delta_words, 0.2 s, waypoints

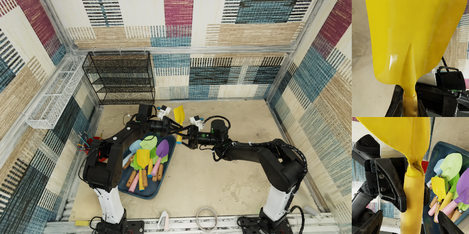R 7 694 461, -98 10 17, 11 99 10, 76. L 9 689 503, 96 26 7, 27 -95 -14, 19. Camera 876, -1 77 64, 100 1 0

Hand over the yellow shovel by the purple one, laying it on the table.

R left 1 tipaway 0 close 42 L tipnear 1 close 19
